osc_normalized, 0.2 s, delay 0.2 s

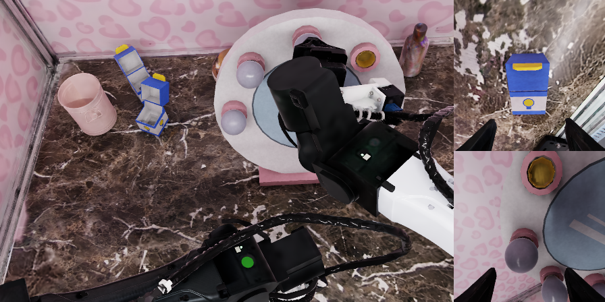R 439 -12 296, 92 7 -38, -39 13 -91, 75. L 129 76 88, -2 4 -100, -93 -37 1, 71. Camera 4 1 856, 47 15 -87, 7 -99 -13

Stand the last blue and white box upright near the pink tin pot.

[0.002, -0.002, -0.001, -0.003, 0.005, 0.002, -0.64, 0.000, -0.001, -0.002, 0.000, 0.000, 0.000, -0.56]
